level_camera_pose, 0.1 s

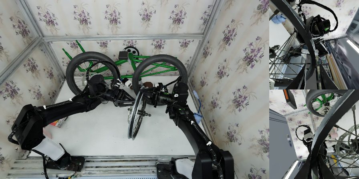R 35 502 434, -94 0 34, -7 97 -22, 15. L -12 501 375, 94 1 -34, -6 -98 -19, 34. Camera 840, 0 74 67, 100 0 0
R509625359406500534493597478015 L497625344594501466494402481034

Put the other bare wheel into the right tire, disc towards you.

R509625359406500534493597478000 L499625344594501467494402480035
